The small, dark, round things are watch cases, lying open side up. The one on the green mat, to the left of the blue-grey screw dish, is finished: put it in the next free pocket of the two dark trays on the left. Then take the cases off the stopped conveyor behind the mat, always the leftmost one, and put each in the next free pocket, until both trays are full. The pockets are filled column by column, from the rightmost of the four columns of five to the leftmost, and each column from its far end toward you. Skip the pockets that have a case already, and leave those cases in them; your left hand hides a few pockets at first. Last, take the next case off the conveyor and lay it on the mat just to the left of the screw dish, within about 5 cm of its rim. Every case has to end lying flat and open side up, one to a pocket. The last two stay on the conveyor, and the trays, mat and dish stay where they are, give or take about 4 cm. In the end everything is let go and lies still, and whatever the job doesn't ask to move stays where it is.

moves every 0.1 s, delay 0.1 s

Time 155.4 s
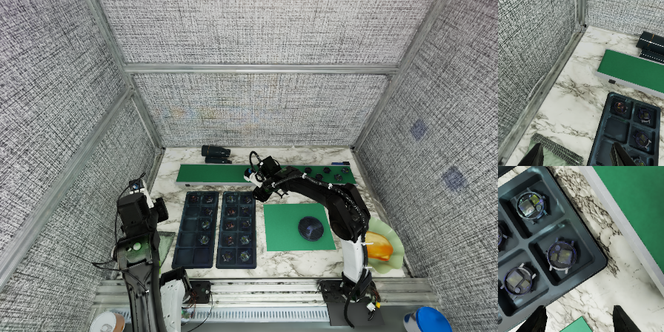C550 R517703384458588524552501585052 L420656339466553578592501540052

R551482547501478504500
R553492543499478502500
R548499533497480501500
R541499525496481501500
R523504510496484502500
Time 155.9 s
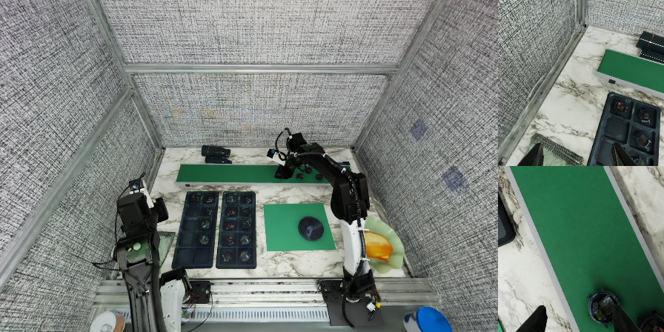C550 R541701409454586521539499592052 L420656339466553578592501540052

R510509500496487502500
R497515490495490503500
R492515492496493503500
R492509495498495504500
R492504497499496504500
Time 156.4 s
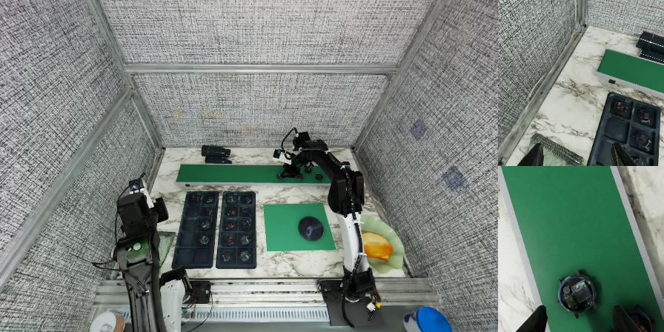C550 R545707411453587514531501595052 L420656339466553578592501540052

R492500497499497504500
R493499496499497504500
R493498496499497503500
R493497496499497503500
R494498495499498503500
